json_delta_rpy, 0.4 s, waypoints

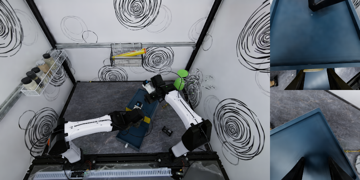R 342 -155 235, 43 29 -86, 55 -84 0, 52. L 217 -67 195, 60 -34 -72, -50 -86 -1, 49. Camera -158 -36 884, 67 -3 -74, -3 -100 1

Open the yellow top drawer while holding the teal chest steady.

{"right": {"position": {"x": -3.1, "y": -1.5, "z": -8.0}, "rotation": {"roll": -0.8, "pitch": 1.7, "yaw": 0.0}}, "left": {"position": {"x": 4.6, "y": -1.2, "z": -0.9}, "rotation": {"roll": 0.0, "pitch": -0.2, "yaw": 0.1}, "grip": 0.30}}
